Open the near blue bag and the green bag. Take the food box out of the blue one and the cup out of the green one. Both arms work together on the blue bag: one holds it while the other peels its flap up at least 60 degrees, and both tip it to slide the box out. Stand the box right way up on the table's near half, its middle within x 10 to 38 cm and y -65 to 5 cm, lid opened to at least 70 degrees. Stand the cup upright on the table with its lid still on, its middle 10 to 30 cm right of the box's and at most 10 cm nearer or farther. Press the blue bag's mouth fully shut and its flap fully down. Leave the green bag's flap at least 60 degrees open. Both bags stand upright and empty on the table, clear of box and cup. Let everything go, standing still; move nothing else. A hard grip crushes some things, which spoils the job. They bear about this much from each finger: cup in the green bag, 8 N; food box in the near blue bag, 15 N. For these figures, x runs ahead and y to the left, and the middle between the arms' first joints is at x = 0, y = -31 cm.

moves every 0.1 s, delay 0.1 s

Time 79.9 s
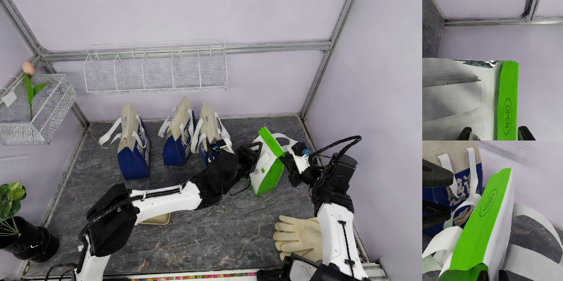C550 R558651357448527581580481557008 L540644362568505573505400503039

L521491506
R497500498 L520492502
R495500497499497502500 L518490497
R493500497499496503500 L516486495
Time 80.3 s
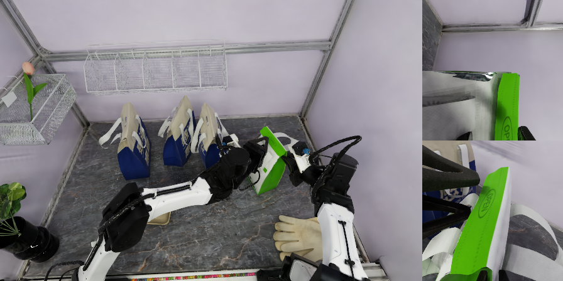C550 R560651357452528583581478554008 L546644367564506576506400503039

R490500496499495503500 L513480494
R489500496499494504500 L512474493500502497500
R489500495499494504500 L510471492501503496500
R488501495499494504500 L508467491502503494500
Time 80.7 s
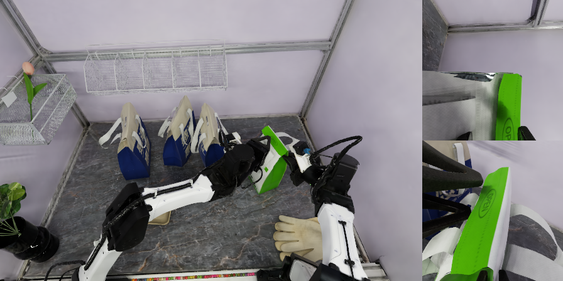C550 R561651358454528584582478553008 L547644368564510576510401505039

R489501495499494504500 L506464490503503493500
R489501495499494503500 L505461490503503492500
R490501496499494503500 L505461489503503491500
R490501496499495503500 L505461489504503491500
